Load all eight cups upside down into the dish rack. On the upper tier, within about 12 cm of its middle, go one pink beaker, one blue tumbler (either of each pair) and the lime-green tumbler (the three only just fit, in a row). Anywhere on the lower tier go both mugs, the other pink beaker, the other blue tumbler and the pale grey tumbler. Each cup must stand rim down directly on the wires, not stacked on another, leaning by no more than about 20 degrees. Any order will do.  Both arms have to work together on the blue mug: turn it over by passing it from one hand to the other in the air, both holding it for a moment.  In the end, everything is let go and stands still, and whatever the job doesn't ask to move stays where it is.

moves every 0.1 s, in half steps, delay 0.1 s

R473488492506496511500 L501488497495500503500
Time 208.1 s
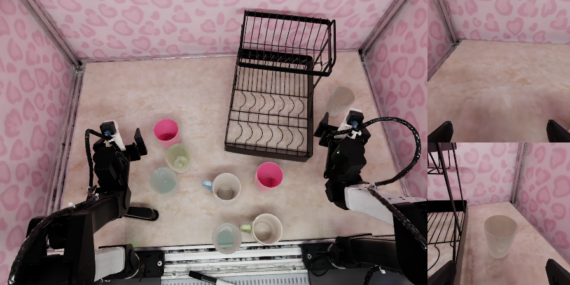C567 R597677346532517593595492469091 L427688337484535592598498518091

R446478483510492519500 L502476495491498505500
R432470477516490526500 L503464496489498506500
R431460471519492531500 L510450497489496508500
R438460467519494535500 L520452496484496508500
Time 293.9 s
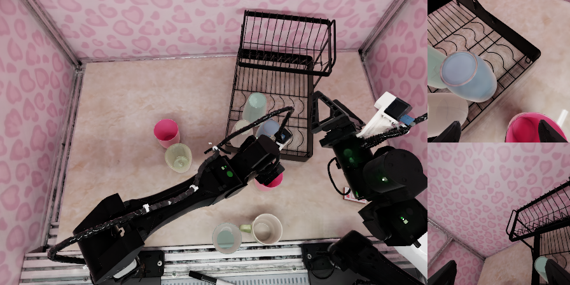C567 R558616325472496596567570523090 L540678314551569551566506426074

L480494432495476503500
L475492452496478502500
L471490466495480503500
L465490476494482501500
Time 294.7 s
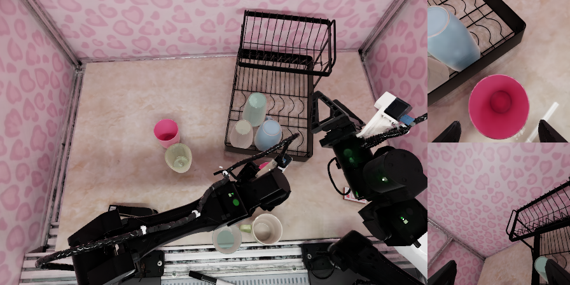C567 R558616325472496596567570523090 L537682300543576549573502432074

L475488482496492502500
L476488483496492502500
L476488483496492502500
L477486487498492501500
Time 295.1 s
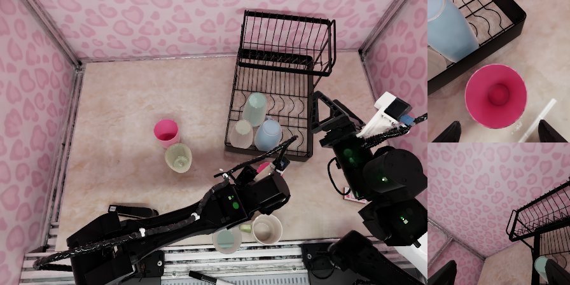C567 R558616325472496596567570523090 L536684297541578547574501433074

L481484490500494500500
L481482494
L483478498
L485478497
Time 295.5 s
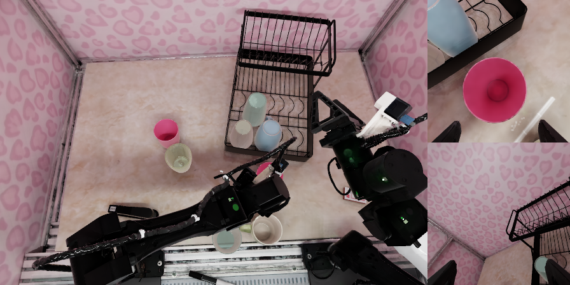C567 R558616325472496596567570523090 L535684296541579547575501434074

L486478498
L488480499
L491490500
L494500501
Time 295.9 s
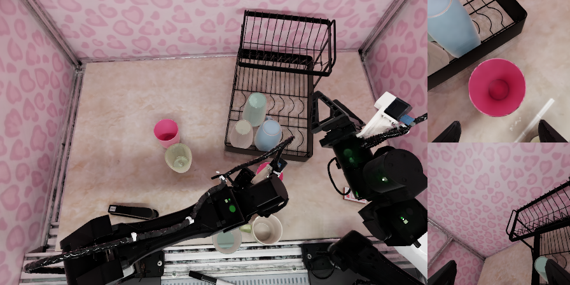C567 R558616325472496596567570523090 L534681296541577548576500435074

L496504500
hold
hold
hold
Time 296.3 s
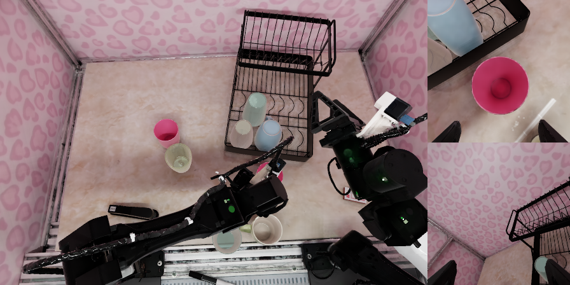C567 R558616325472496596567570523090 L533682296540578549576501435074

hold
L514518513500500500516
L525534525500500500516
L533550537500500500509
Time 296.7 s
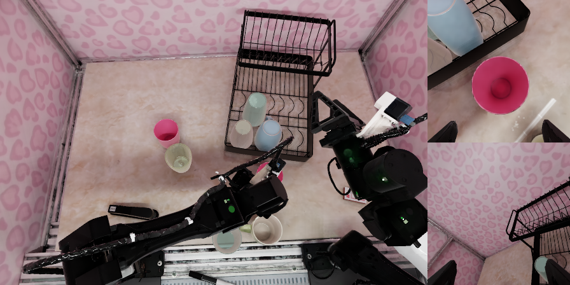C567 R558616325472496596567570523090 L534682296540578549576501435090

L538560539
L534540534
L535524532502504495500
L538514530503504492500
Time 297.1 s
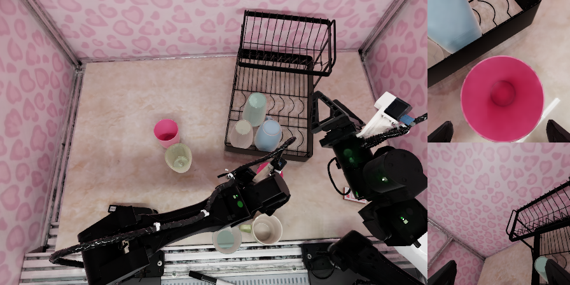C567 R558616325472496596567570523090 L536691300537579548577503436090

L537514528501504493500
L535518527500504496500
L533516523500504496500
L531512524502504495500
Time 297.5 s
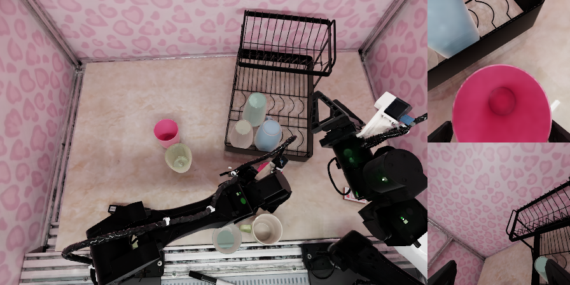C567 R558616325472496596567570523090 L538694302537579548577502436090

L527510522502504495500
L527510522502504495500
L527512522500504496500
L527514522
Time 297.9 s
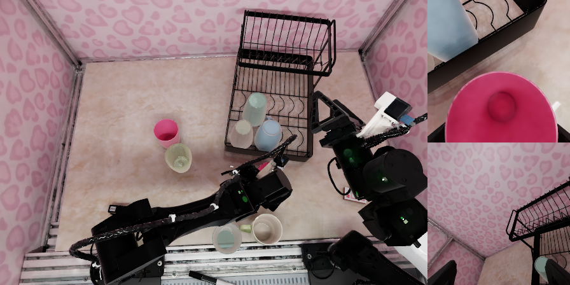C567 R558616325472496596567570523090 L539695303538579549577502436090

L525510518
L522506516
L521502514503504496500
L521500514
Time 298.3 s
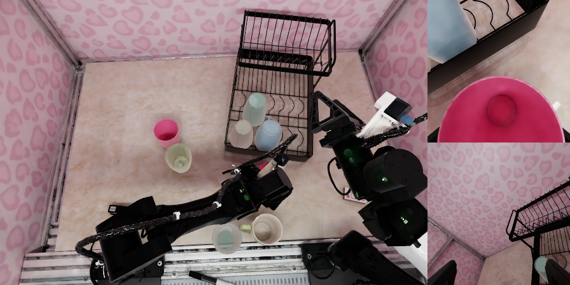C567 R558616325472496596567570523090 L540697304538579548577502436090

L521502514
L518502513
L515502510
L508502507
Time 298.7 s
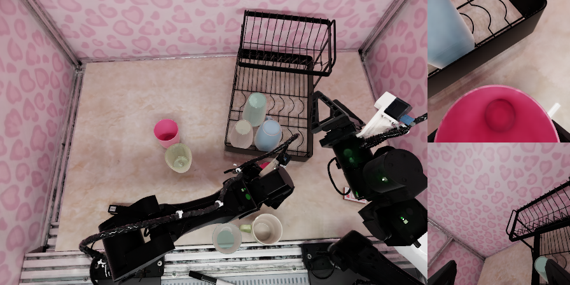C567 R558616325472496596567570523090 L541697305539578549577502436090

L506500503
L504500500
hold
hold
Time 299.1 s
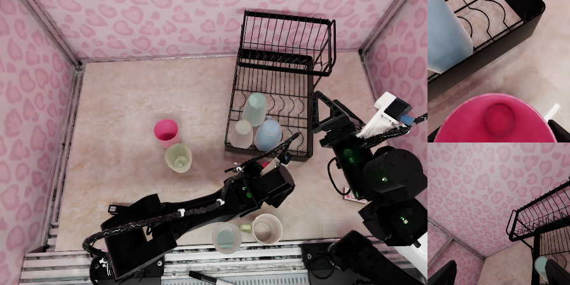C567 R558616325472496596567570523090 L542697306540578549576501435090

hold
hold
L497502499498500501460
L497502499498500501460
L497502499498500501460
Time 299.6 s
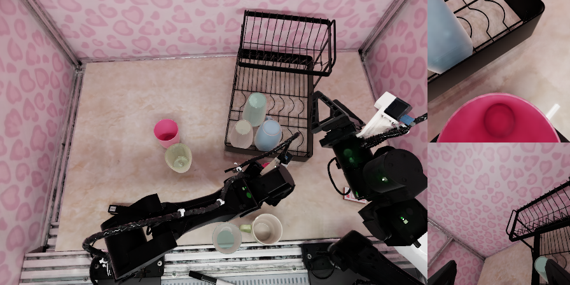C567 R558616325472496596567570523090 L542697306540578549576501435077

L497502499498500501460
L499500498498500501460
R480492501498498510500 L499482498
R460486505498496517500 L500464500
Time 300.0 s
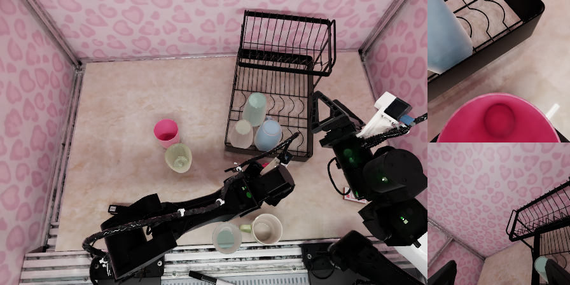C567 R558616325472496596567571522090 L542697306540578548576501435077

R441472504496494531500 L499438503500498496490
R429458506495492543500 L496418505500498491490
R443442498498494548500 L486402512500494478490
R458438493501498549500 L480382517501492463490
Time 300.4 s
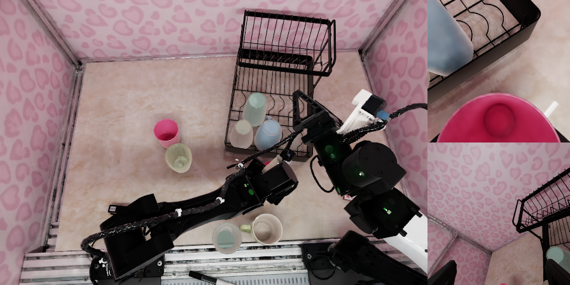C567 R545619327467501594558579520090 L542692306540579546576500435077

R482440491504500538500 L484394517501492463490
R485450490504500534500 L479402516501492459490
R485458488502500530500 L478414514499492455490
R485462488504498525500 L481440508499494464490
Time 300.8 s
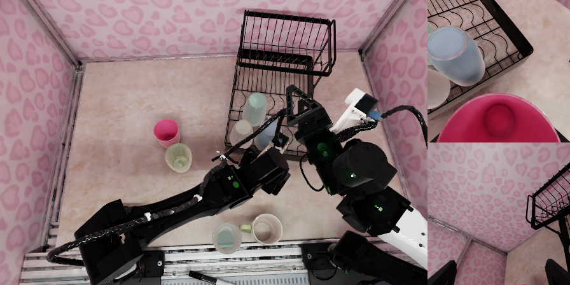C567 R542615326467496594546586520090 L539678310551571548577487438077

R484466486504498525500 L479422516501492459490
R485468485504498525500 L479408520504494452490
R484470483505498522500 L479414516504496455490
R484478482503496523500 L472404524505494454490
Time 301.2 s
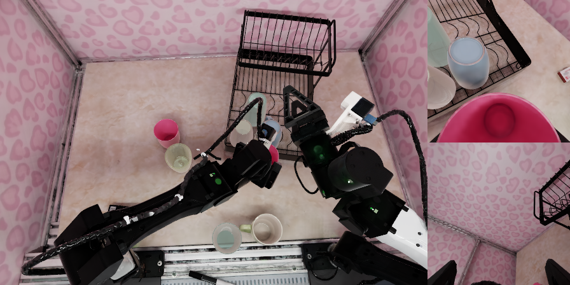C567 R539613324466493594539590521090 L533671314559563550578474442077

R483486480504496525500 L473400526506496452490
R483494480503496523500 L476412519506496456490
R481502476501496524500 L471410527507496453490
R481500472502498526500 L472406528508498451490
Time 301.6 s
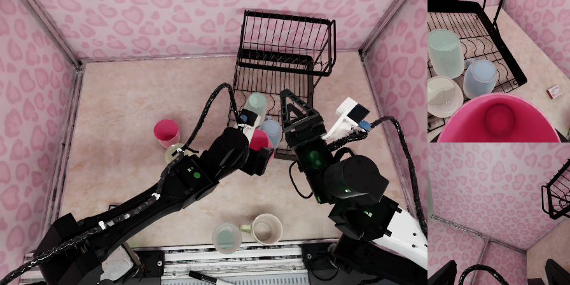C567 R536613321465489593530593522090 L528662320566552554575462446077

R484498474503498523500 L478414523508500455490
R483502473504498525500 L474408527511500451490
R484506470503496528500 L473400526513502448490
R485504472502496526500 L477412517514504454490
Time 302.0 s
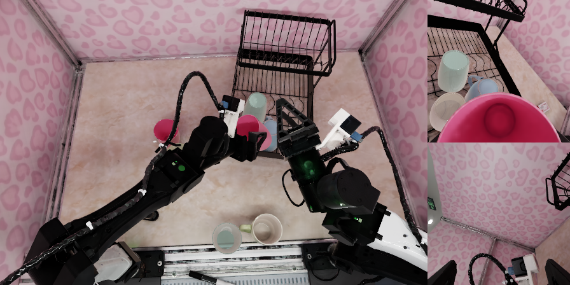C567 R533615317464485592522595524090 L524655326572541557569450448077

R487508466501496529500 L469402514518502452490
R487508462501494531500 L468390508522500448490
R489508467502494526500 L473402501521502455490
R489512467501494527500 L467390488525500453490
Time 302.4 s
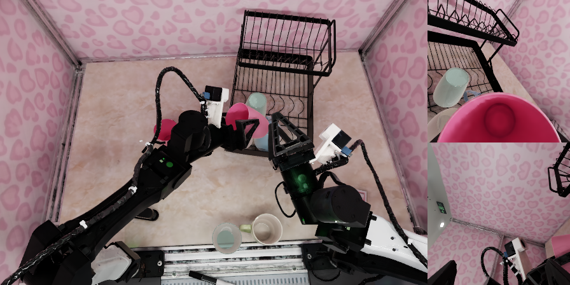C567 R530619311463481591510597524090 L518647331576523560560439448077

R490514464499492532500 L461384478529498451490
R490512469499492528500 L467398472526498459490
R491518471497490529500 L464392462528498458490
R493516474498490530500 L465394455528498458490
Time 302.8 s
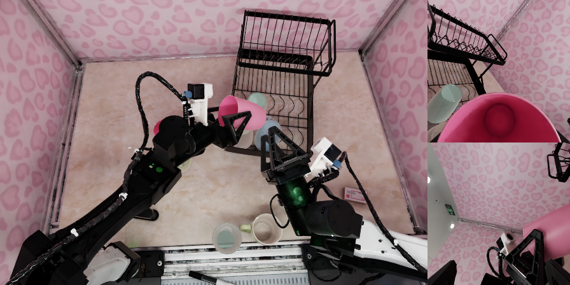C567 R528622307463477590498597524090 L513637330577506563551435444077

R490520472497490529500 L463404452527498461490
R489518479497490524500 L467412450526498464490
R493508483498492522500 L470420452523498467490
R496504488497492520500 L474434455519498472490
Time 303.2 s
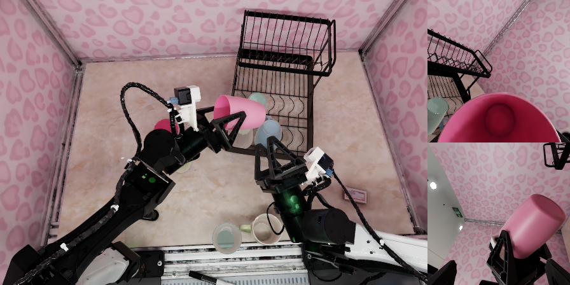C567 R527626304462475589487597522090 L509629325577490563542433439077

R493506488498492517500 L477442460517498476490
R492508489498492513500 L482448462516498478490
R492510489498494510500 L485454463515500481490
R493508490499494507500 L484458465513498482490
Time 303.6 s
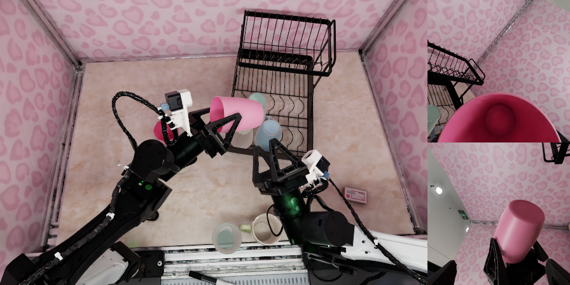C567 R526627303462473588480596521090 L508625322575482563538433436077

R493508490499494507500 L482460466513498482490
R491508491498494505500 L483460464511498483490
R491506491498494505500 L483462468512500485490
R491506491499494503500 L485466472511500487490
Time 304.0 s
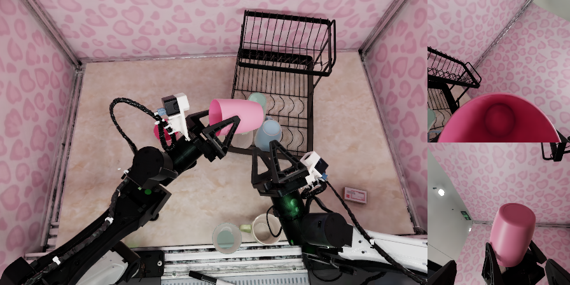C567 R526628303462472588477595520090 L507623319574478563536433435077

R492506493 L486470478510500488490
R492506493 L489476479506500490490
R492504493 L490478481507500492490
R490504494 L490478481507500492490
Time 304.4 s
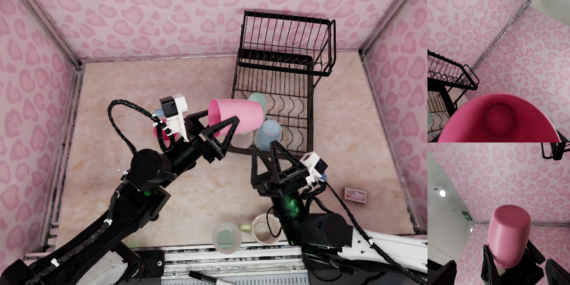C567 R526628303462471588475595520090 L507622319574476563535434434077

R492504493 L491478482507500492490
R493504495 L494484489503500494490
R494504497 L498494496
R496502500
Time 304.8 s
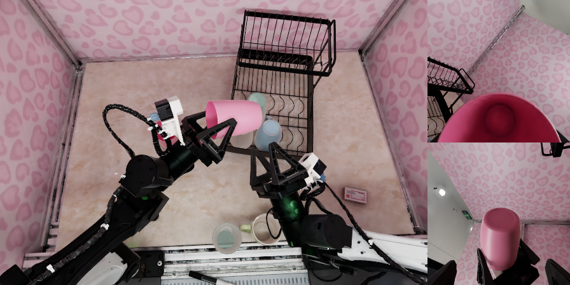C567 R526629302461472588475595520090 L505618316573471562533435432077

L501506502
L503506501
L503504501
hold
L501504502
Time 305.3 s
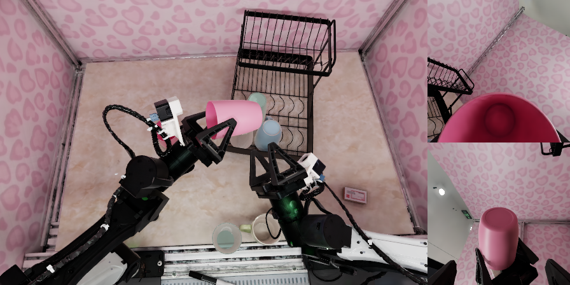C567 R525629302461472587475595520090 L505618316573471563533434432077

L501504502
hold
L501504502
hold
R499492519499500503500
R494486537498498505500
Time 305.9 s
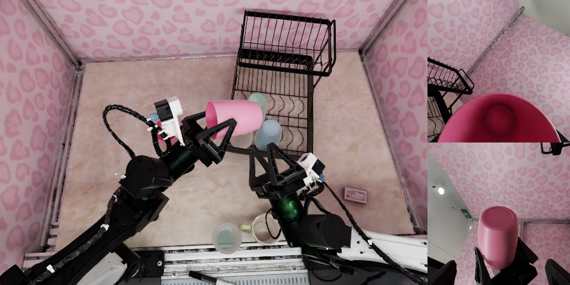C567 R525629302460472587476595519090 L505619316573471563533434432077

R488480547498496505500
R482470548499496507500
R476468540501494506500
R476472535501494506500
